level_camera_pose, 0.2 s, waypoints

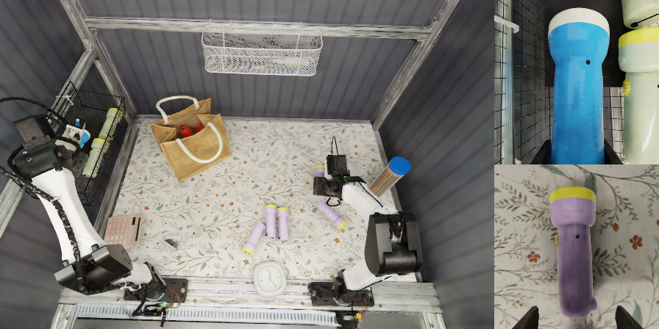R 304 909 457, 5 90 43, 100 -1 -10, 60. L -513 631 407, -46 75 48, 83 55 -6, 38. Camera 968, 0 85 53, 100 0 0
R576727364505590543600499490060 L372658352454575548583555494038

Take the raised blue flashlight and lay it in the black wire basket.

R576736368504589545600499493061 L369661353453570554582558496000
